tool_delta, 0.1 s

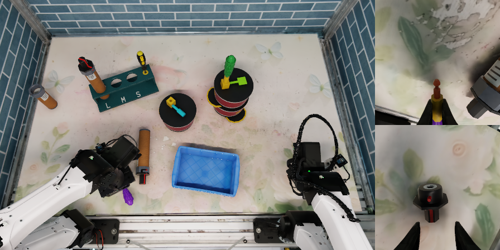R 362 806 141, 40 89 21, 49 -2 -87, 43. L -213 804 129, -1 100 3, 88 -1 47, 14. Camera 845, -1 93 37, 100 1 0

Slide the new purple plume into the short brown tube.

R504492510504501499501 L500500500500500500498
